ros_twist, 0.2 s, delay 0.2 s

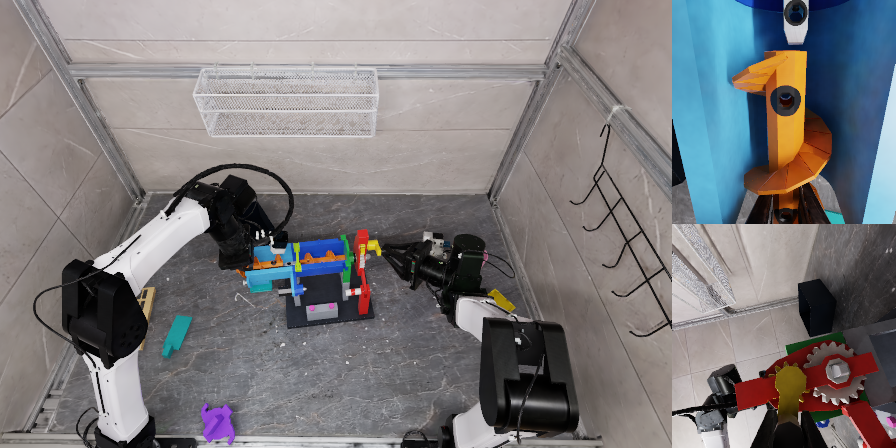R 384 -192 188, 58 80 -17, -25 -2 -97, 16. L 370 135 149, 6 -14 -99, -99 -15 -4, 17. Camera -115 -77 873, 65 1 -76, 1 -100 0

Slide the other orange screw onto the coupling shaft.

right_twist: {linear: {x: 0.000, y: 0.000, z: 0.000}, angular: {x: 0.00, y: 0.00, z: 0.00}}
right_gripper: {position: 0.013}
left_twist: {linear: {x: 0.002, y: -0.001, z: 0.001}, angular: {x: 0.00, y: 0.00, z: 0.00}}
left_gripper: {position: 0.000}
